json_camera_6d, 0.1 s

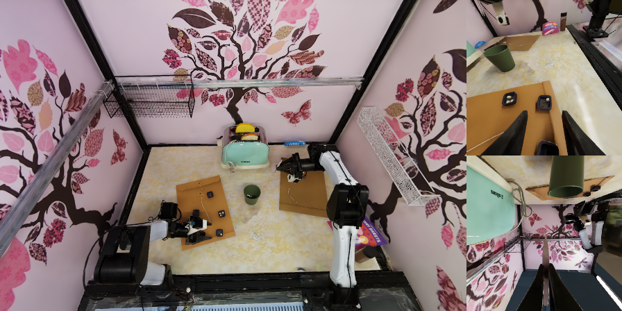R 205 52 872, -98 10 17, -3 76 -65, 9. L -106 321 838, 91 17 37, 7 83 -55, 51. Camera 907, 0 -65 -76
{"right": {"position": [0.205, 0.052, 0.872], "rotation": [0.195, 0.645, 0.739, -0.035, 0.758, -0.652], "gripper": 0.009}, "left": {"position": [-0.106, 0.321, 0.838], "rotation": [0.407, -0.530, -0.744, 0.067, 0.830, -0.554], "gripper": 0.051}}

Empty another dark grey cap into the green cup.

{"right": {"position": [0.205, 0.052, 0.872], "rotation": [0.195, 0.645, 0.739, -0.035, 0.758, -0.652], "gripper": 0.000}, "left": {"position": [-0.090, 0.305, 0.847], "rotation": [0.402, -0.529, -0.747, 0.115, 0.839, -0.532], "gripper": 0.052}}
